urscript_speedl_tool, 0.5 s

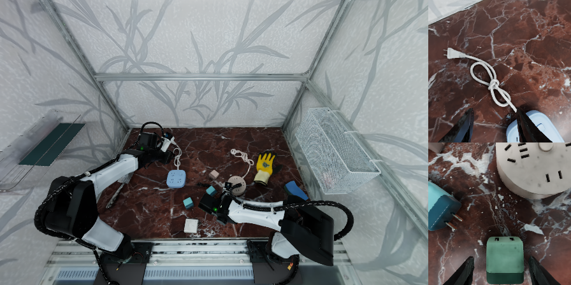R 53 764 226, 9 91 42, 98 -1 -20, 62. L -240 669 474, 28 75 59, 88 5 -48, 49. Camera 797, 0 77 64, 100 0 0

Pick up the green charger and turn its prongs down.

speedl(in_tool([-0.001, 0.003, 0.004, -0.01, -0.01, 0.00]), a=5) # right
rq_move(101) # right
speedl(in_tool([0.016, 0.041, -0.003, -0.18, -0.09, 0.11]), a=5) # left
rq_move(122) # left
